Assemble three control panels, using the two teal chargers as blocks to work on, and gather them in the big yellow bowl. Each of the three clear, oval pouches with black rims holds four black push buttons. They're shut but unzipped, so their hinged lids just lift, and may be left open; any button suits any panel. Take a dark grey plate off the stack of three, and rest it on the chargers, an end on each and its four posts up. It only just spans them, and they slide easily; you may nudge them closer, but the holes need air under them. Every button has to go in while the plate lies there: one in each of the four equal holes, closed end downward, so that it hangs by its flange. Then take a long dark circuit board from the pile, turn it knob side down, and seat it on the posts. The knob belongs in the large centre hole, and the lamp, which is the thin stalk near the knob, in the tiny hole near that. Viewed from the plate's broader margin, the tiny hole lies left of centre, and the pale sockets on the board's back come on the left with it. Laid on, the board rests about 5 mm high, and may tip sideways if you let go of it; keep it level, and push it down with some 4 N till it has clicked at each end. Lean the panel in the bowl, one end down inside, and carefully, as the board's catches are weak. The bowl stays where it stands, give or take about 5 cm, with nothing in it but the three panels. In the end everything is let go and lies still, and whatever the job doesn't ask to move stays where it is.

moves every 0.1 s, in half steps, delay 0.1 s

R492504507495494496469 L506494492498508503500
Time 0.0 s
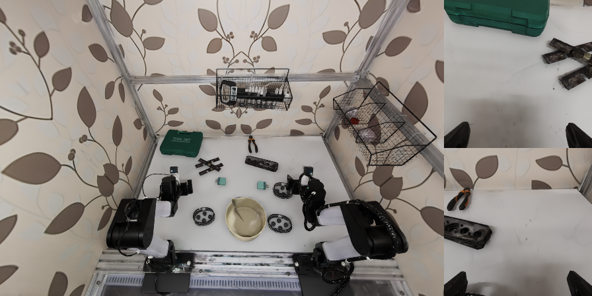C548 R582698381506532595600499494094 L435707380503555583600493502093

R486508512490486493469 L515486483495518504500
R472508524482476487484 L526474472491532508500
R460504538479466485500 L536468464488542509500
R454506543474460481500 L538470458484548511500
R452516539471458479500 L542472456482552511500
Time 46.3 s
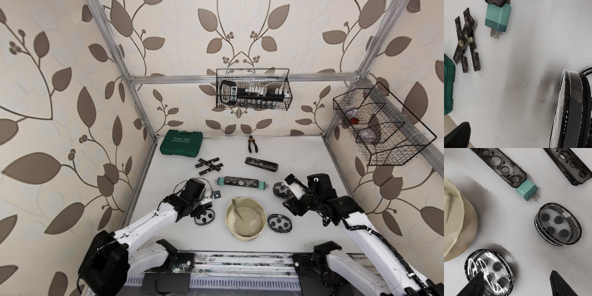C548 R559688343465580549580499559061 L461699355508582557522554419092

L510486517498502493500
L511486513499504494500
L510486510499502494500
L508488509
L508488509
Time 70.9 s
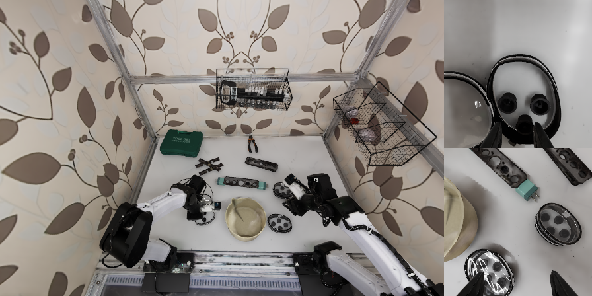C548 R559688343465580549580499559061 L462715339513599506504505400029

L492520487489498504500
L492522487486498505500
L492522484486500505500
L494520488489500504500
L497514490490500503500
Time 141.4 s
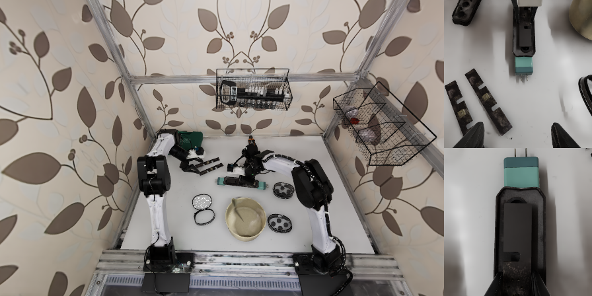C548 R510715381455589507514499599025 L461694393568573488485498401064

R502498504
R503498502
hold
hold
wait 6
R500500503500500500514
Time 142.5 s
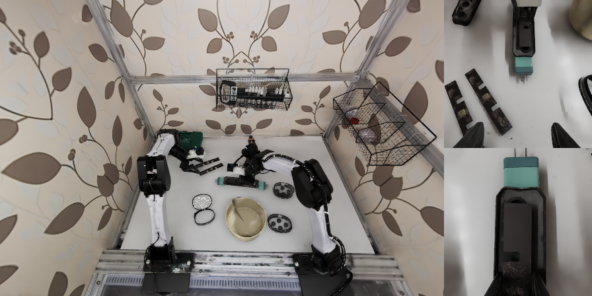C548 R510715381456589507514499599025 L461694393568573488485498401064

R502500501500500500506
hold
hold
hold
hold
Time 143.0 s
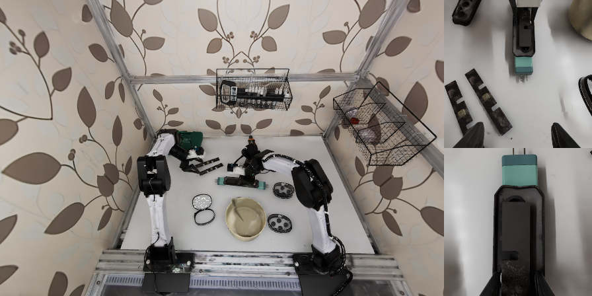C548 R511715381457590508514498599031 L461694393568573488485498401064

hold
R498486499500498503500
R498472499502498504500
R500460500
R501446498505500504500
R517430515505502504500
R533416529506504502500
R532422534506506502500
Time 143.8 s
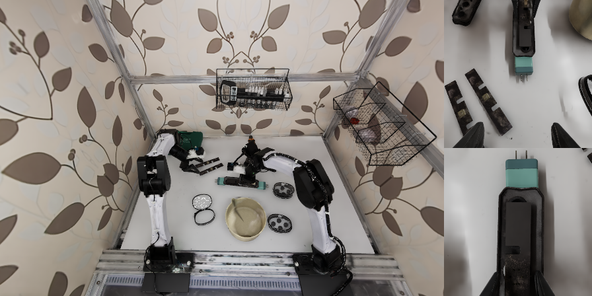C548 R512711382457590507513498599031 L461694393568573488485498401064

R546450539503508500500 L517504497503500500500
R556480539500508497500 L532508497
R564498547498508496500 L545512493504500498500
R552510538496506495500 L542502494
R550526537495506494500 L556498492508500499500
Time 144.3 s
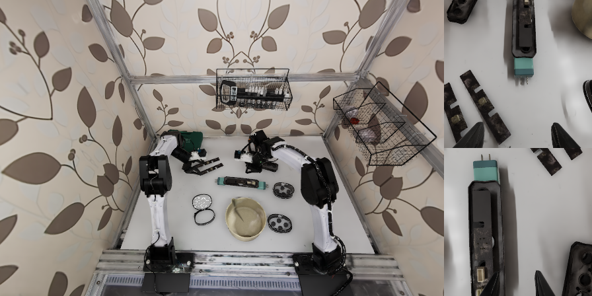C548 R521702393457589514520494598031 L464698392567573487485496401064

R551534535492504491500 L568494493512498497500
R558534546494506491500 L584498487512496497500
R548528536496506492500 L568490495512498497500
R556528536496508492500 L567492500514496495500
R554528538494506491500 L566496501512496494500
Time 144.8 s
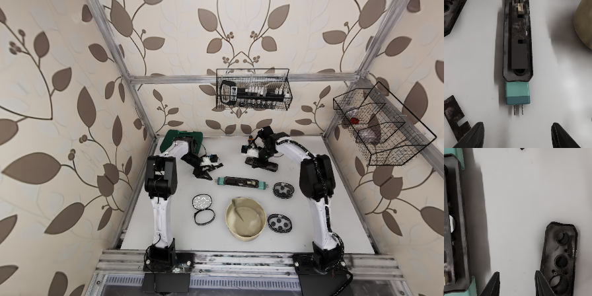C548 R530705402460591515524495597031 L477703388566574486483496402064

R554528545496506492500 L569500494511496496500
R552530538493506492500 L569496494512498494500
R545532526493506492500 L561490495512498494500
R535532516493504492500 L547484500512496494500
R527532510494504495500 L538482503511496496500
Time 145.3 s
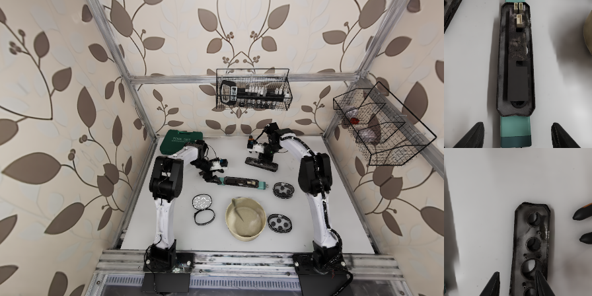C548 R539708411463592516528494596031 L489708385567573487484497401064

R523530509495502496500 L532480501511498496500
R522526511495504496500 L528480499511500496500
R520524510495504496500 L524480498510500497500
R518522509495504496500 L522480497510500497500
R518524506495502496500 L522480497510500497500
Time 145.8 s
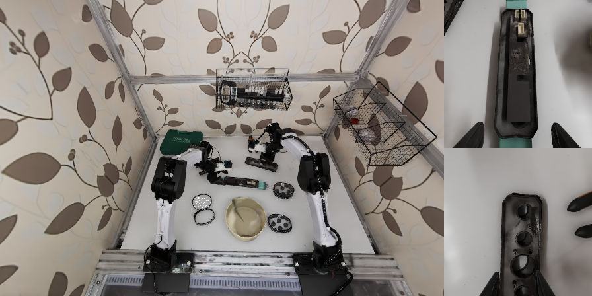C548 R542711414464592516530495595031 L494710385567573488485497401064

R518524506495502496500 L521482495510500497500
R516522505495502496500 L517478497510500497500
R512520501 L512476501510500497500
R510518497 L508474503510500497500
R508516496 L506474502510500497500
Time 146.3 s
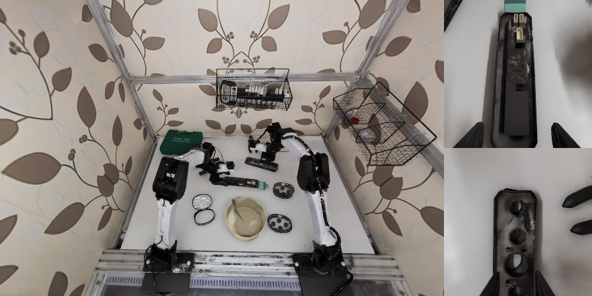C548 R543712416465592516530495595031 L496711384568573488485497401064

R508516496 L504474501510500497500
R508516496 L504474501508500499500
R507516498 L504476501508500499500
R507512498 L503484502
R503504500
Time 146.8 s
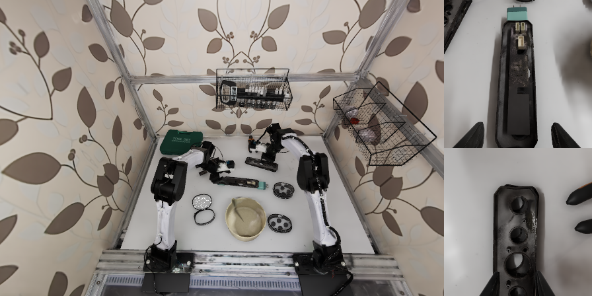C548 R544714415466593514531496595031 L497707384569572491485502401064

R502500501 L498506499
L497508498
L498506499
L497504500
hold
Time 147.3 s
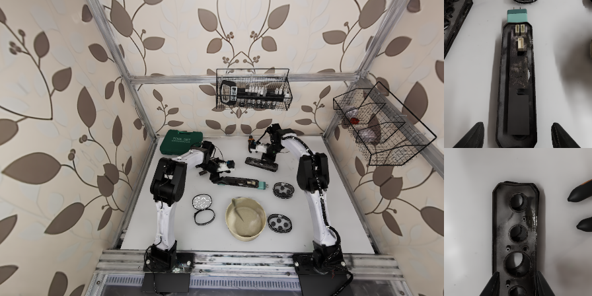C548 R545714415466593514531496595031 L497707384568572491485502401064

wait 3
L502514504
L504524505497502500500
L504526505
L502532504
L504534505494500501500
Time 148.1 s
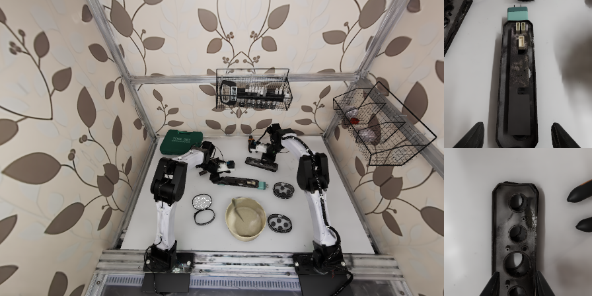C548 R545714415466593515531496595031 L497708384568573491485501401064

L504534505
L504534505
L504534505494500501500
L503536502494502501500
L503532502494502501500
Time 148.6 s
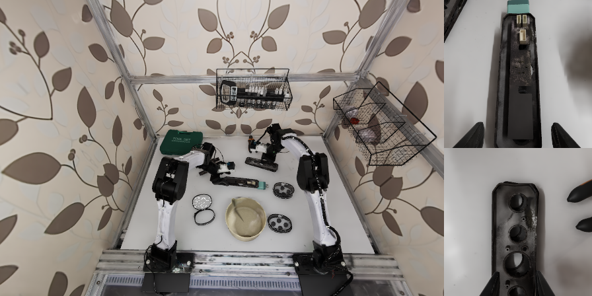C548 R545714415466593515531496595031 L497712384568573490485500401064

L503524502
L504514505
L504512505
L504512505
L504512505
L504510505
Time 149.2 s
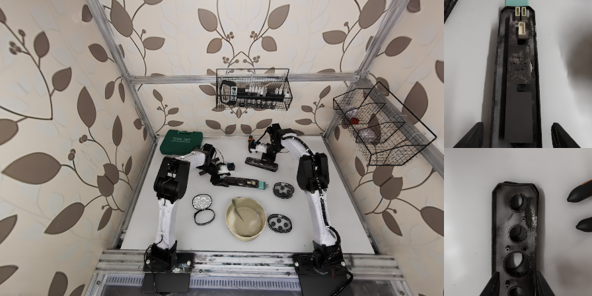C548 R545714415466593515531496595031 L497714384567573489485498401064

L503506502
hold
hold
hold
L501500498500500500491
L501500498500500500491
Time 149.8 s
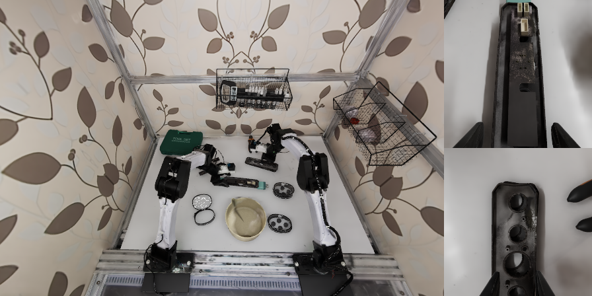C548 R545714415466593515531496595031 L497715385567573488485498401063

L501500498500500500482
L501500498498500499482
L501500498500500500488
L501500498500500500490
L501500498500500500491
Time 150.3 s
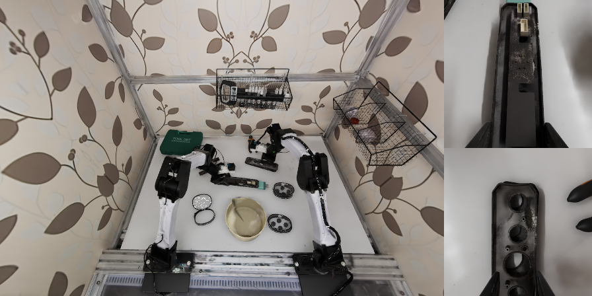C548 R545714415466593515531496595031 L497715385567573488485498401048

L501500498498500499491
L500472497501500498490
L500442497507498498490
L498398486507496498490
L497352478510492497490
L490342446508484499490
L485358417504476501490
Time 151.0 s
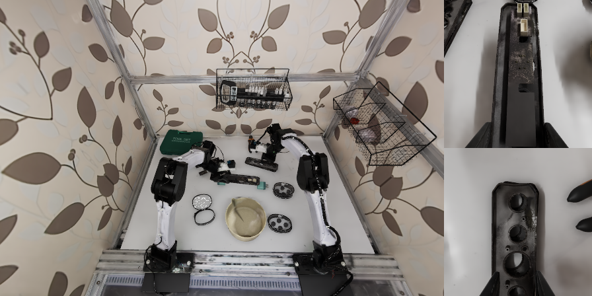C548 R545714415466593515531496595031 L498700383569572493486504401048

L478414399499472504490
L478458405495470506490
L478484419495468506490
L483490455499474504490
L485484459503474502490
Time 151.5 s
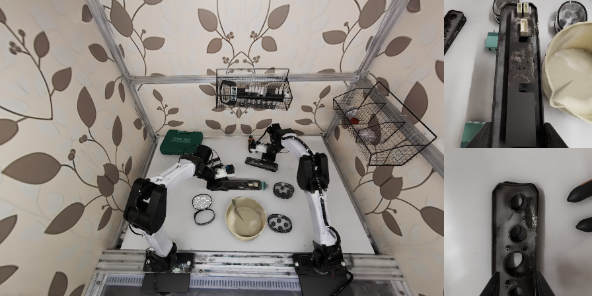C548 R545714415466593515531496595031 L495690362568574498498499400048

L486480455506472502490
L483484433505470504490
L486480452505476504490
L485480459506472502490
L482486454503470502490
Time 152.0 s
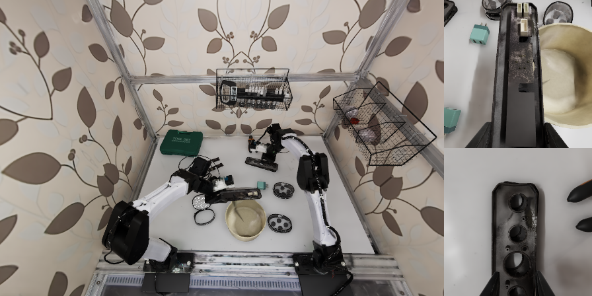C548 R545714415466593515531496595031 L493687348566575506510499401048

L477494433500468503490
L482488454503472502490
L481488459502470504490
L478494452499466504490
L473500433498464506490
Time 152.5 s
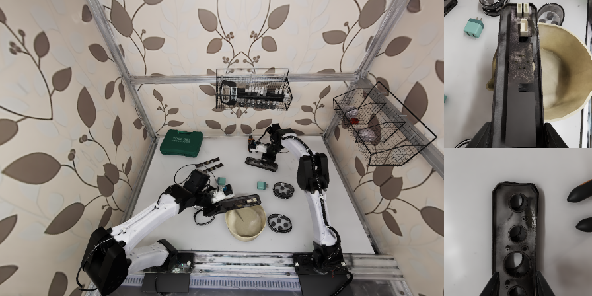C548 R545714415466593515531496595031 L491686335564576512520499402048

L473498453499468504490
L474498458499466504490
L475502457498462506490
L473504445498464506490
L474500461499464504490
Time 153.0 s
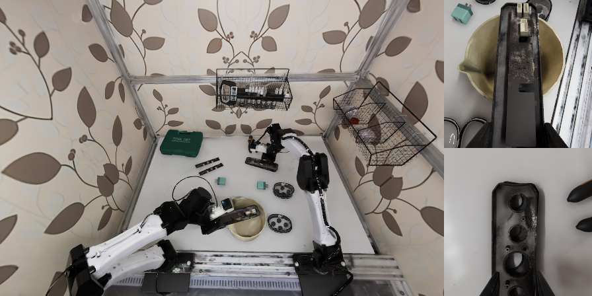C548 R545714415466593515531496595031 L489685319561578516529498404048

L473512483500464503490
L478522493502468504490
L481524496503474502490
L487516501504478501490
L491508506506480499490
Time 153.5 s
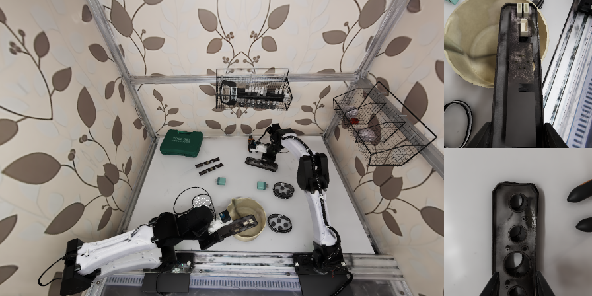C548 R545714415466593515531496595031 L487689309556581519537496407048

L494504508507482498490
L494502508508484496490
L492504507508484496490
L494504505508484496490
L494502511508486496490
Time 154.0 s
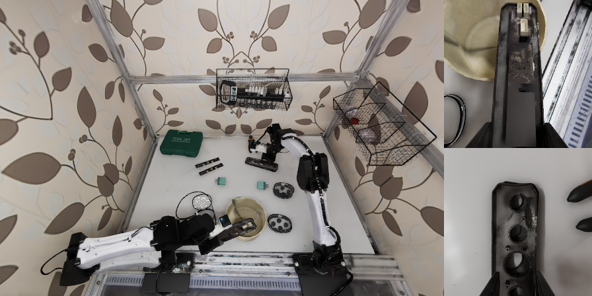C548 R545714415466593515531496595031 L486691307555581520539496408048

L495498516508486496490
L495496521508486496490
L497494520508488496490
L497494518508490496490
L497494518509490494490
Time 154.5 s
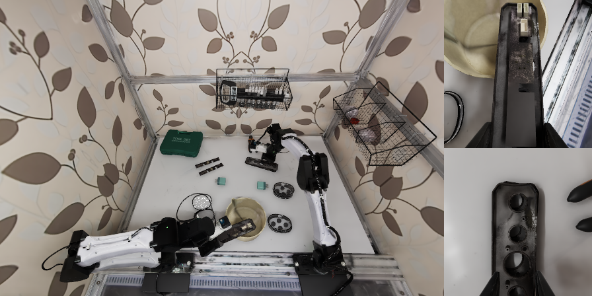C548 R545714415466593515531496595031 L486691306554582521541496409048

L498494516506492495490
L502494511505494496490
L504494508
L505496504
L506496502
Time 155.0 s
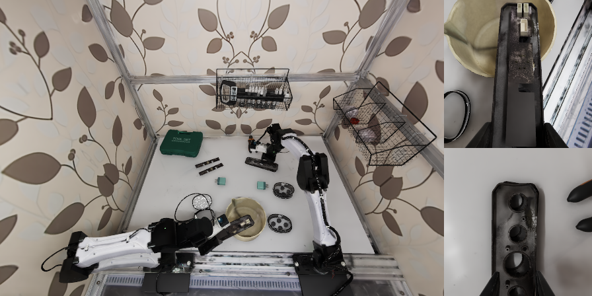C548 R545714415466593515531496595031 L485690308554580526545499411048

L504498501
hold
hold
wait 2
L504500501495500506490
L509502504492500514490
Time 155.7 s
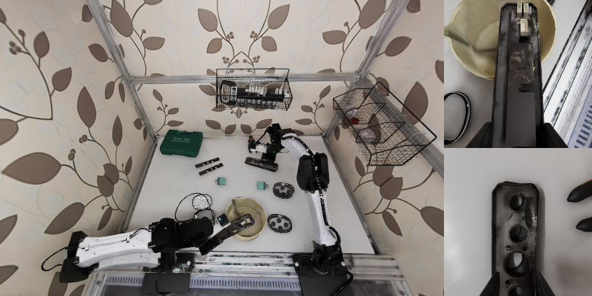C548 R545714415466593515531496595031 L486691308554580526545499411048

L515498506486502522490
L518492509484500525490
L518490509483502527490
L514494505483504530490
L511500506483504530490
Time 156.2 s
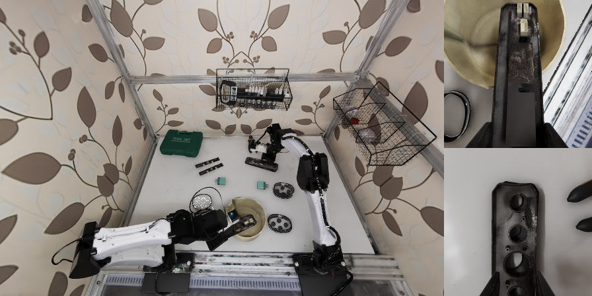C548 R545714415466593515531496595031 L490691311540589520547499412048

L509502504483504530490
L511514506484502528490
L511518506484502525490
L509518504487502521490
L505514504489502514490
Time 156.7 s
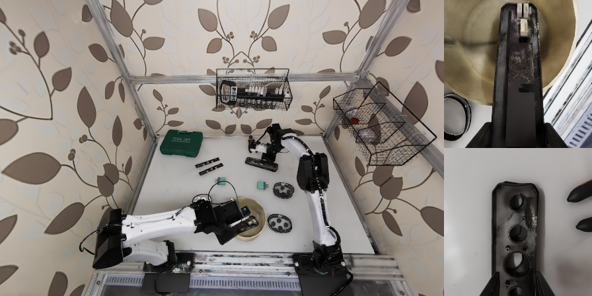C548 R545714415466593515531496595031 L496694314525596513547500412048

L503510502492502511490
L503508502492502511490
L503508502493502510490
L503508502493500510490
L500508503493500510490
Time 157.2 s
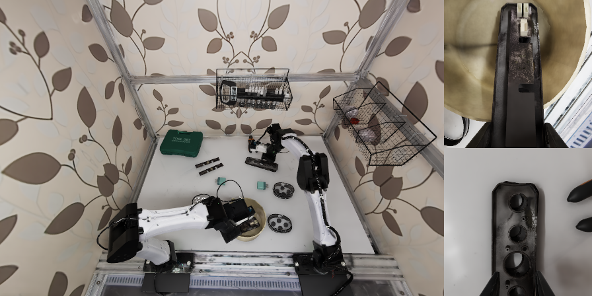C548 R545714415466593515531496595031 L499697315519598510546500411048

L502506504493500510490
L497504500492500507490
L494502498494502505490
L491500496495502504490
L490498497495502504490
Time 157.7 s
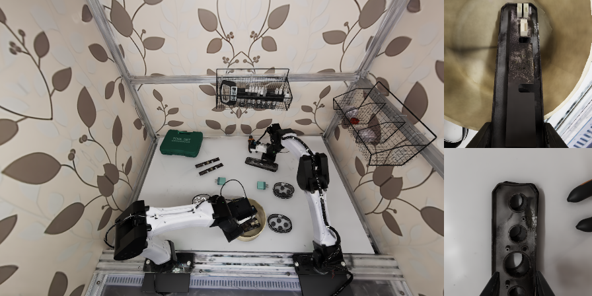C548 R545714415466593515531496595031 L500698316517598509546500411048

L490498497495500504490
L491498496495500504490
L491498496
L492498497
L492498497
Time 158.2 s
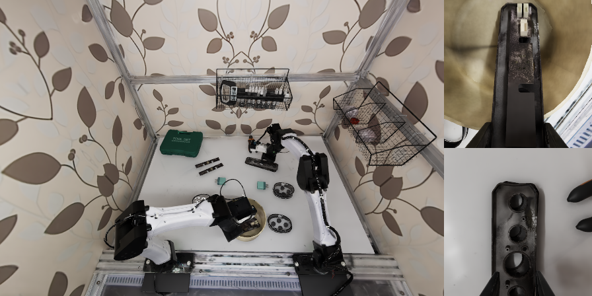C548 R545714415466593515531496595031 L500698316517598507546499411048

L495500496
hold
hold
hold
R500498500500500500532 L498502499500500503515
